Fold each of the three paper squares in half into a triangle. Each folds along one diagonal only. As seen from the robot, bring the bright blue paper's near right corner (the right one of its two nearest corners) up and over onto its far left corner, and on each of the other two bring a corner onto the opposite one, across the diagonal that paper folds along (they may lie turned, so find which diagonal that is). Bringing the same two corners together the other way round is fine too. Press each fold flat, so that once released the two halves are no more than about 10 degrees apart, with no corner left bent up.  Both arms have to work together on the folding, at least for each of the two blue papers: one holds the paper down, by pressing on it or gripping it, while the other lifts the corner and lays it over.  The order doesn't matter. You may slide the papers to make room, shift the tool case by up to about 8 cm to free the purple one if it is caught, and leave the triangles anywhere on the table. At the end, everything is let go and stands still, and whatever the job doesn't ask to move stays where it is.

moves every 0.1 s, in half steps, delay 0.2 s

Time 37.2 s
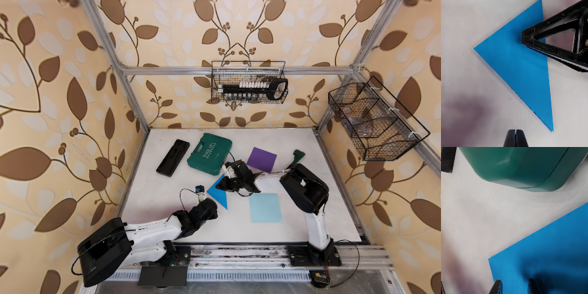C550 R492717358426565514567571522003 L486710332530572563592461502015

R510426517506500501500
R531422508518488498500 L509502493491502505500
R544418500532476500500 L518504486481504510500
R579420488546462498500 L542496482470508514500
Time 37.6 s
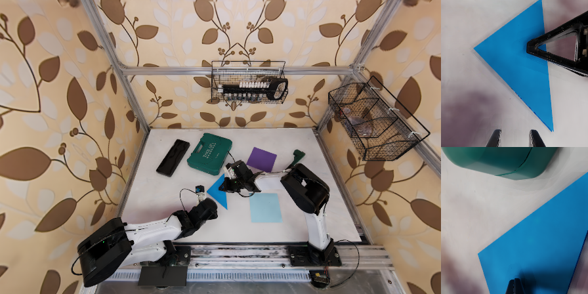C550 R495716357429569512570568523000 L486711332529573562592462502022

R609434470554452493500 L566486481464510515500
R624446460555448491500 L580484478458514516500
R626448458559444490500 L579492472456514516500
R623456454560442492500 L571502469452514518500
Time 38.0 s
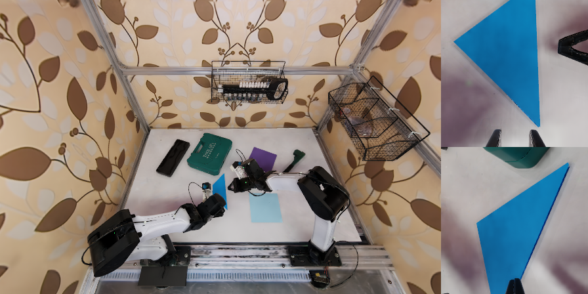C550 R511711353430570513568559544000 L495707332526581552594467503022

R621462452560440492500 L566508465452514520500
R620472448560438492500 L568512465450514521500
R620478446560438492500 L570514463450514521500
R618486444560438492500 L568516463452514518500
